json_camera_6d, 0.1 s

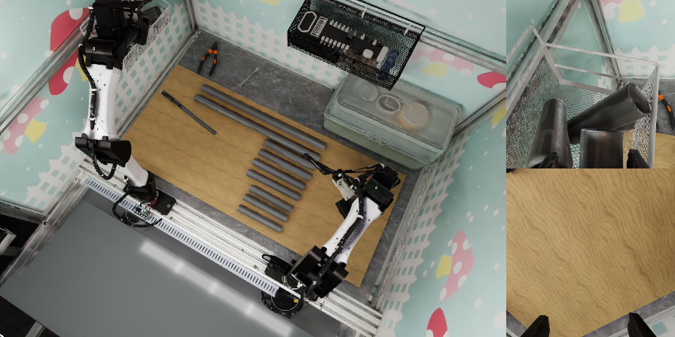R 312 122 1062, -1 20 98, 87 -49 11, 59. L -346 -453 985, 4 -68 73, 92 31 24, 43. Camera 1206, 0 -32 -95
{"right": {"position": [0.312, 0.122, 1.062], "rotation": [-0.499, -0.849, 0.173, 0.867, -0.487, 0.107], "gripper": 0.059}, "left": {"position": [-0.346, -0.453, 0.985], "rotation": [0.392, -0.665, -0.636, 0.919, 0.311, 0.241], "gripper": 0.043}}

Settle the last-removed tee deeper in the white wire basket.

{"right": {"position": [0.312, 0.122, 1.062], "rotation": [-0.499, -0.849, 0.172, 0.866, -0.488, 0.105], "gripper": 0.060}, "left": {"position": [-0.344, -0.455, 0.987], "rotation": [0.399, -0.661, -0.636, 0.916, 0.317, 0.246], "gripper": 0.048}}
